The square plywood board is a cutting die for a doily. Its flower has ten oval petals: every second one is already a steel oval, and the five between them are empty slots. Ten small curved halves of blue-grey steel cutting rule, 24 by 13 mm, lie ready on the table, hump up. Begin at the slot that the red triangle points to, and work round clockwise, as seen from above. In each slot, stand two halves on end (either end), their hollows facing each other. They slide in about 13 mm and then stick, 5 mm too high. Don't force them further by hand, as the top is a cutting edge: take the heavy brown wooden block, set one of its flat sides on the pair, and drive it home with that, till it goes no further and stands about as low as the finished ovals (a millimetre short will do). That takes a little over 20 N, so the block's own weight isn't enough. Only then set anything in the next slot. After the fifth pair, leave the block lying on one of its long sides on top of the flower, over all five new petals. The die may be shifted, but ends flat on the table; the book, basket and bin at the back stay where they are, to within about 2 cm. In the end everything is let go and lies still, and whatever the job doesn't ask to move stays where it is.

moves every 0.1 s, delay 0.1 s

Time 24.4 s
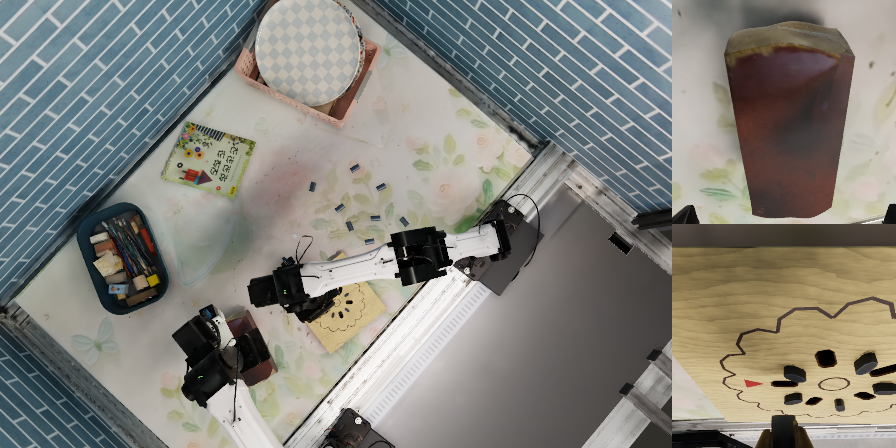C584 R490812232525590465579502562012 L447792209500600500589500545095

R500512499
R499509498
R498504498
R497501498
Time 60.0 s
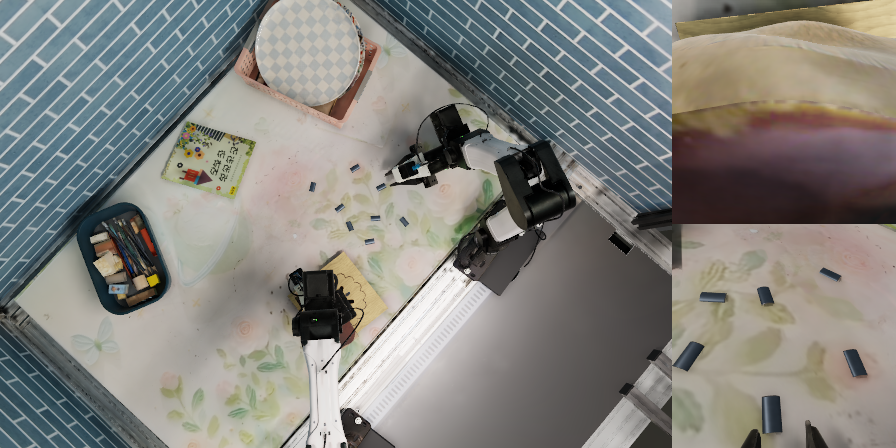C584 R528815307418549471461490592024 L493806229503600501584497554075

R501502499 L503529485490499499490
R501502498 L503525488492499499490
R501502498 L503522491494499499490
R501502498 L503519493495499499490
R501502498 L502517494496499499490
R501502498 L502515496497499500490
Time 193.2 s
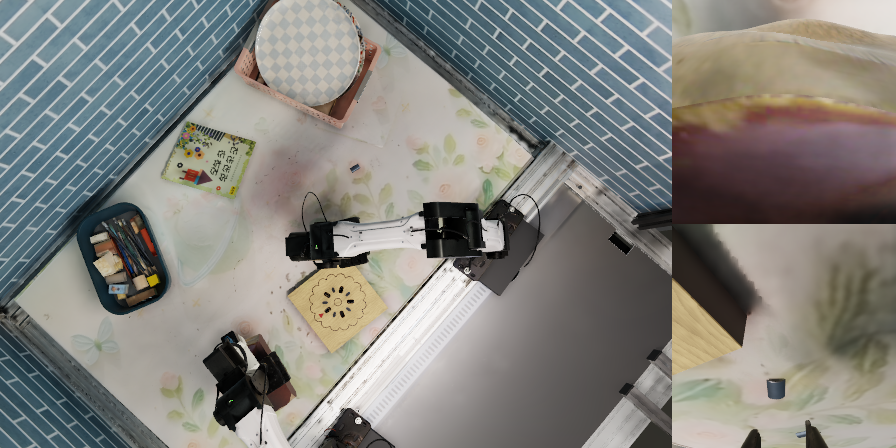C584 R511814271531595509479498598024 L458802196501600499584500554074

R502495499499502502500
R502495500499502502500
R500495500499501502500
R499497500
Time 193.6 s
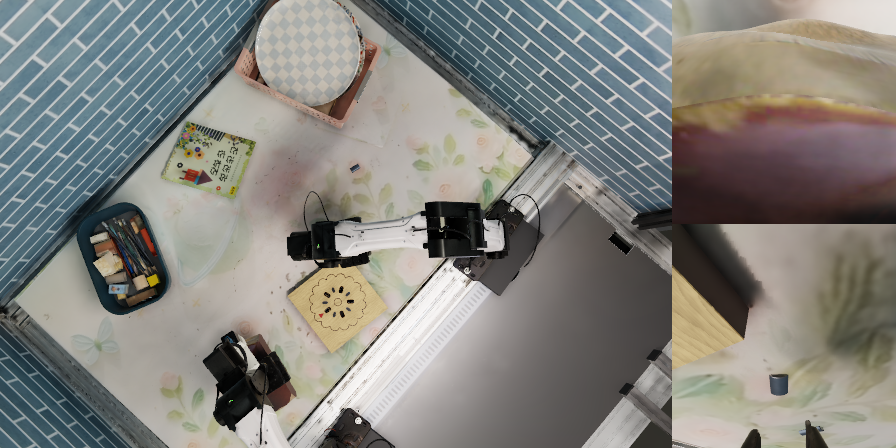C584 R512813271531595508481498598024 L458802196501600499584500554074

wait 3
R501510499500500497500
R503519499500500494500
R506526499501500491500
R508532499501500488500
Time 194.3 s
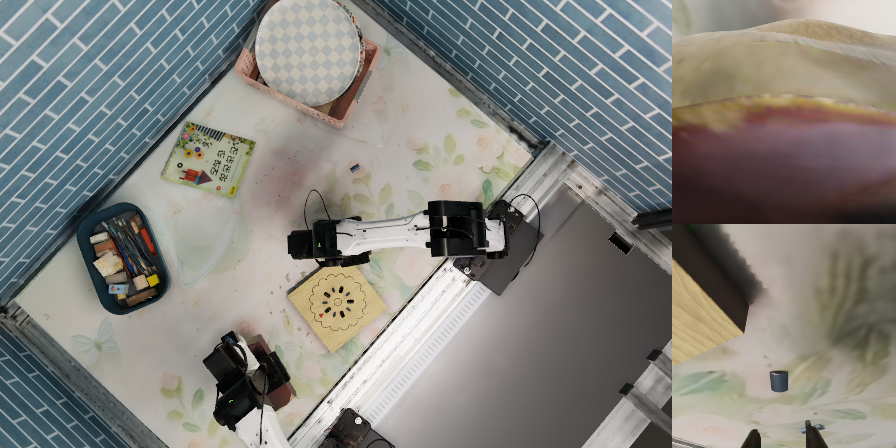C584 R512813271531595507482499598024 L458802196501600499584500554074

R508530499501500489500
R507524499500500491500
R505518499500499494500
R504516499500499494500
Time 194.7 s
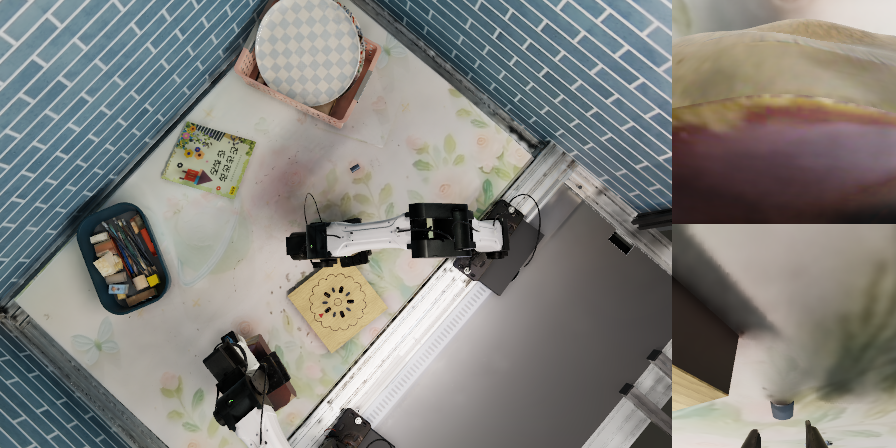C584 R515820271540592507482500598024 L458802196501600499584500554074

R505516500500499494500
R505516500500499494500
R504513500500499495500
R503511500500499496500
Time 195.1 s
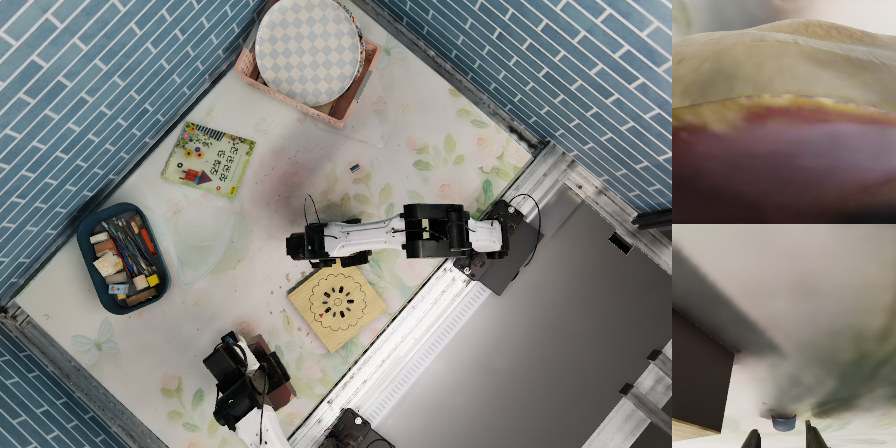C584 R516822271542590507482500598024 L458802196501600499584500554074

R502510500500499497495
R502510500500499497495
R502510500500499497495
R503510500500499497495
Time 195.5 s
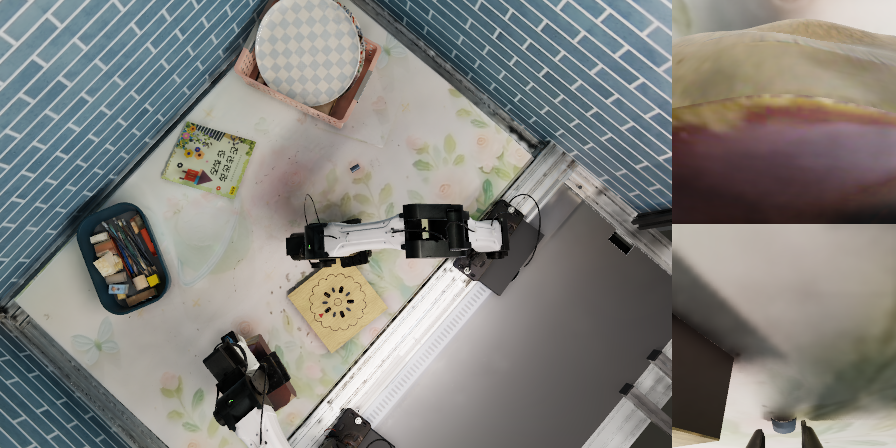C584 R516822271542590507482500598019 L458802196501600499584500554074

R502508499500499497495
R501505500500499498495
R501503500500500499495
R501503499500500499495
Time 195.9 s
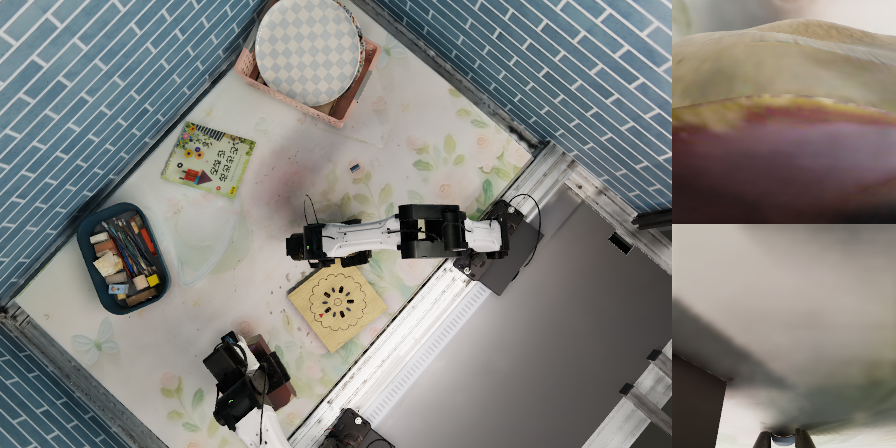C584 R516824271544589508482500598013 L458802196501600499584500554074

R500503499500500499495
R500502499500500499495
R500502499500500499495
R495490499499500505508
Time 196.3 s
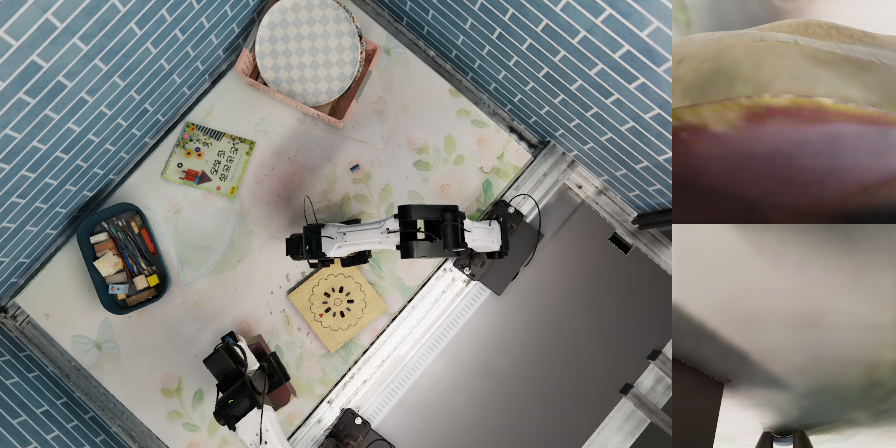C584 R516824271545589508482500598011 L458802196501600499584500554074

R490477499499500511500
R490477499499500511500
R490478499499500510500
R492481500500500508500
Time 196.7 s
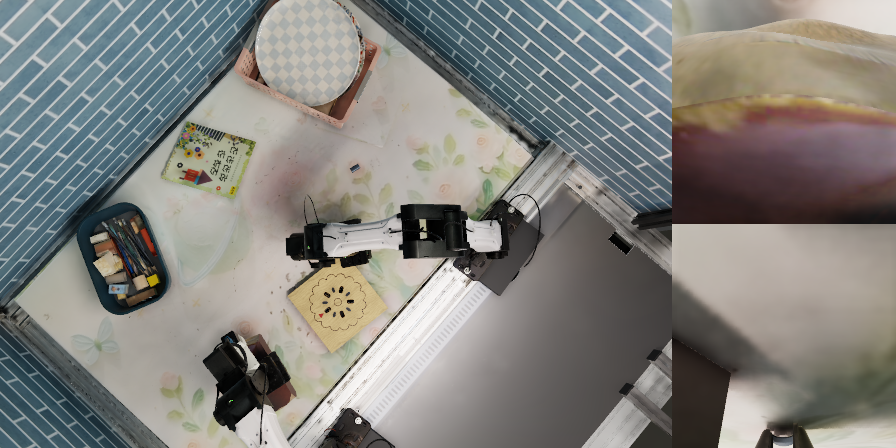C584 R515823271542590507482500598012 L458802196501600499584500554074

R495484500500500506500
R495484500500500506500
R495484500500500505500
R496486500500500505500
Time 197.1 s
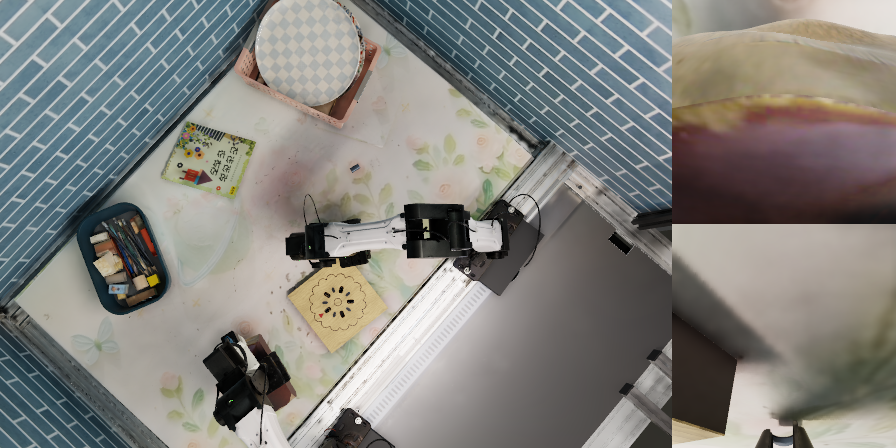C584 R514821271540592507482500598012 L458802196501600499584500554074

R498490500500500503500
R500495501
hold
hold
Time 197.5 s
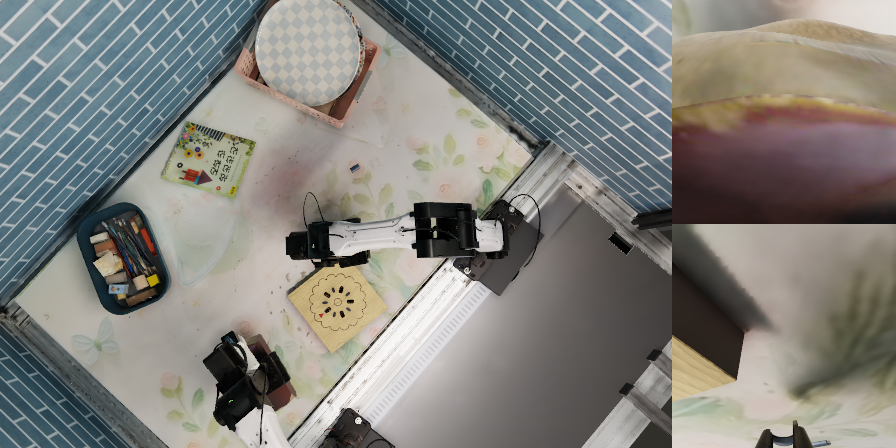C584 R513818271536593507482500598012 L458802196501600499584500554074

hold
R501495500495497502500
R500490499490495506500
R499486497484493509500
R496485496480491513500
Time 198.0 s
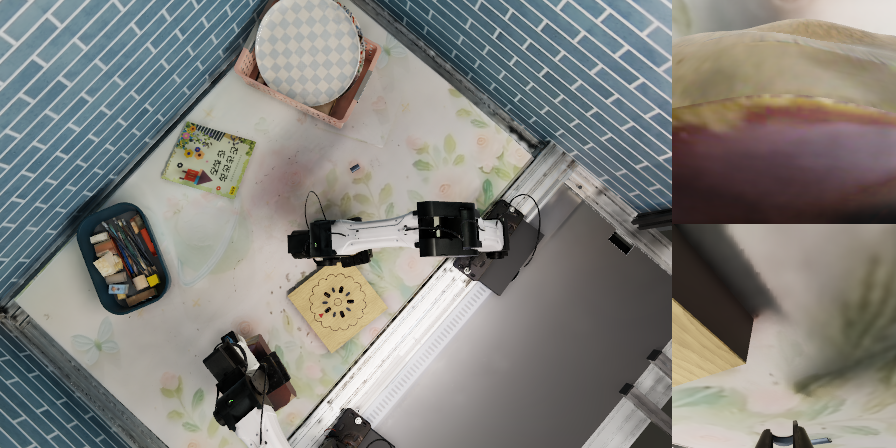C584 R514817270535594503480504598012 L458802196501600499584500554074

R492489493478488515500
R491493489478486515500
R489496485478484515500
R488497483478483516500
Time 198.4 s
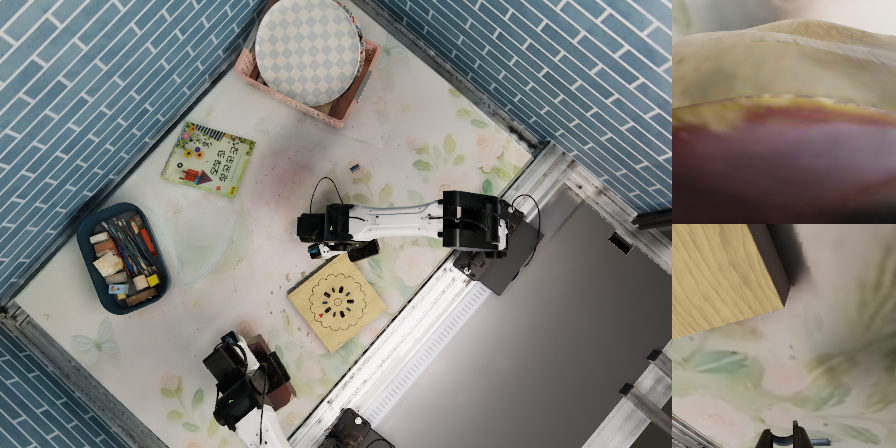C584 R515812269524596487470520593012 L458802196501600499584500554074

R488497483479482516500
R487497483479482517500
R486497483479482518500
R487498482479482519500
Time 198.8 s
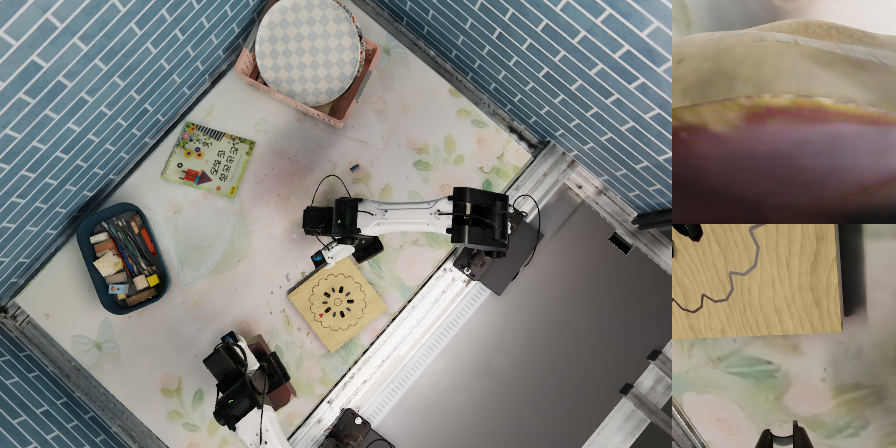C584 R514811265517595472453532582012 L458802196501600499584500554074

R487498482480481519500
R487497482480481520500
R486497482480482521500
R486497482480482521500
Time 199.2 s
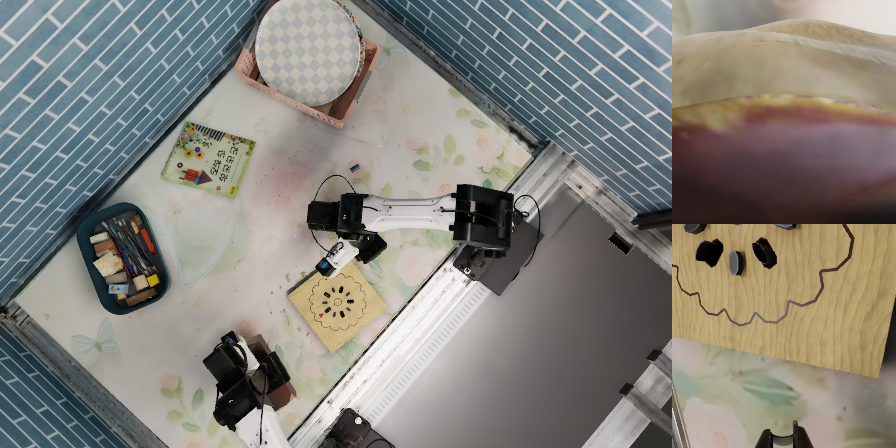C584 R513811261510590458436538567012 L458802196501600499584500554074

R486496482481483522500
R486496482481483523500
R487496482481483523500
R487495482481483524500
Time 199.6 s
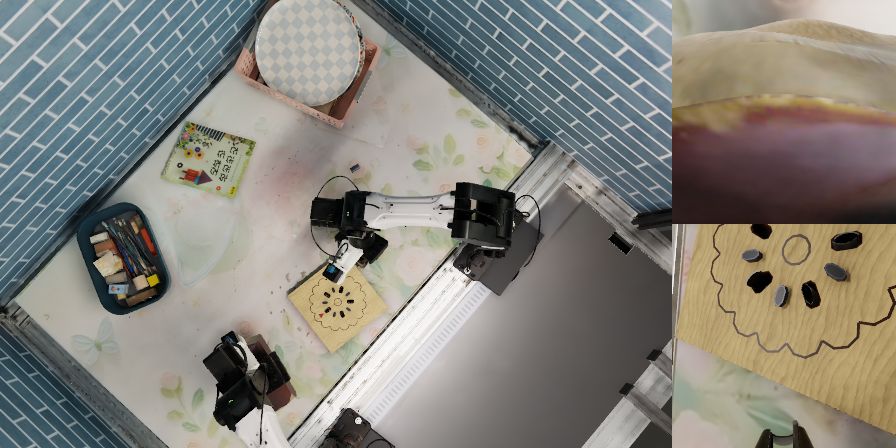C584 R512811256505583445421537549012 L458802196501600499584500554074

R486495482481484525500
R487496482481484524500
R488497483482485524500
R488498483482485524500
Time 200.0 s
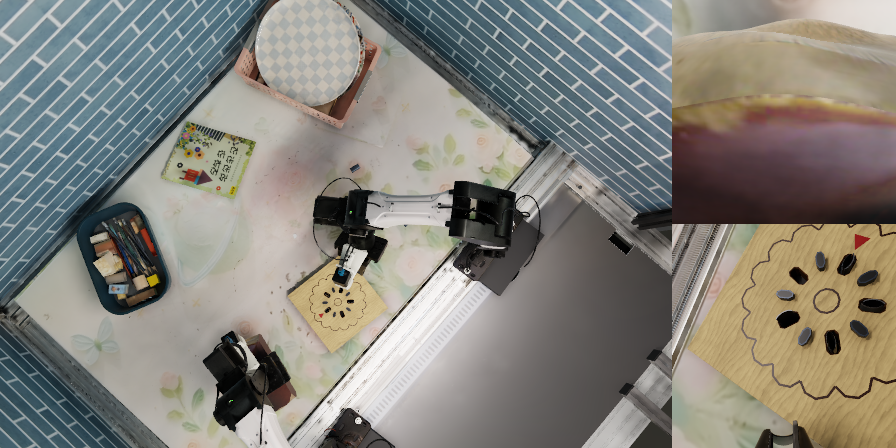C584 R510809252499574433408526530012 L458802196501600499584500554074

R490501483482486524500
R490502483481486523500
R490502483484488519500
R490501483488490515500
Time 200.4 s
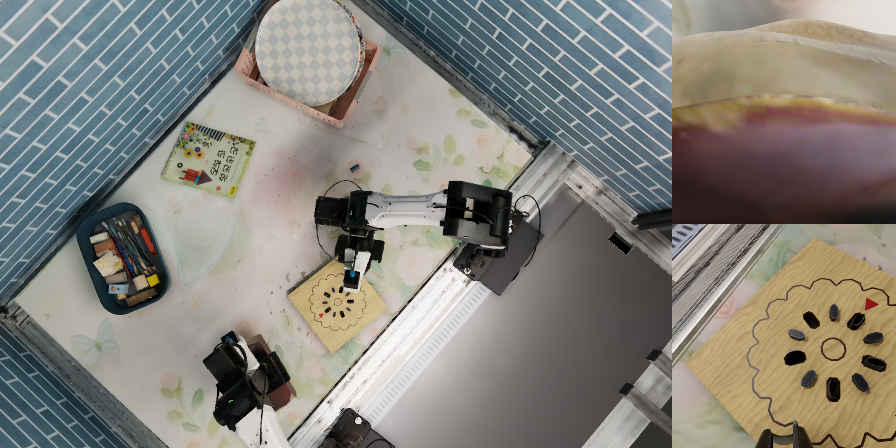C584 R509809247496563423402510514012 L458802196501600499584500554074

R491500484491492511500
R492500485493494508500
R493501485493494506500
R492501486494495505500
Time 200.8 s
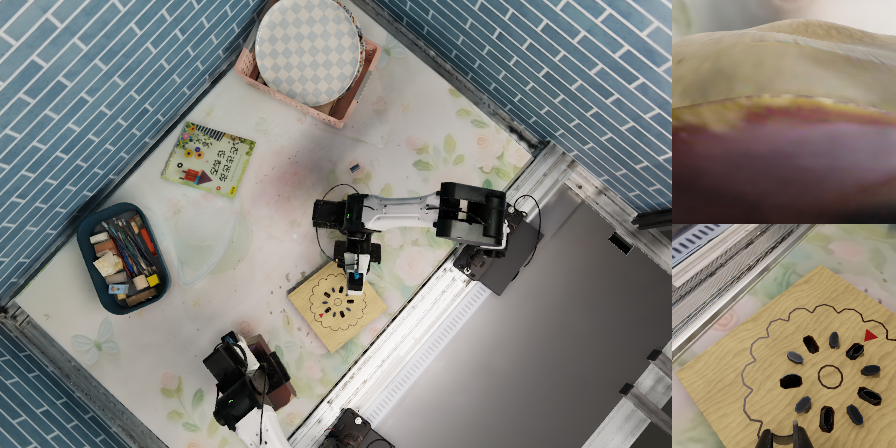C584 R508809244496559419400502506012 L458802196501600499584500554074

R491501487494495505500
R491501488495496505500
R492501491495497504500
R493501493495498503500
